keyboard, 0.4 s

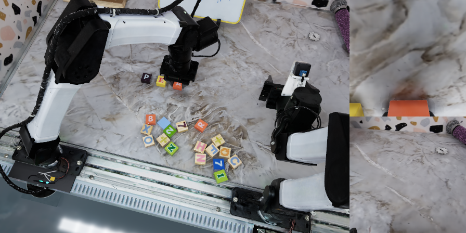R 322 615 385, 25 32 91, 97 -8 -24, 94. L 13 680 420, -2 100 -1, 97 2 -24, 28. Camera 697, 0 91 41, 100 0 0

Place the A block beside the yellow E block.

L> z12
